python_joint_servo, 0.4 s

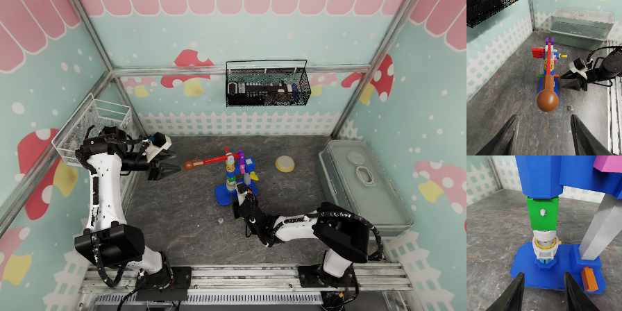R joints 61 99 39 34 36 18, 291 25 106, 86 37 -34, 39 -92 -1, 43. L joints 17 89 102 -95 61 82, 295 244 341, 34 -81 -48, -93 -37 -3, 57. Camera -115 47 883, 63 -1 -78, -1 -100 0
right.servo_j([1.070, 1.736, 0.684, 0.596, 0.620, 0.306])
right.gripper.move(0.043)
left.servo_j([0.289, 1.545, 1.780, -1.658, 1.063, 1.431])
left.gripper.move(0.057)

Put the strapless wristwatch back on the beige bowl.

right.servo_j([1.041, 1.792, 0.729, 0.614, 0.595, 0.291])
right.gripper.move(0.044)
left.servo_j([0.287, 1.545, 1.782, -1.676, 1.060, 1.428])
left.gripper.move(0.058)
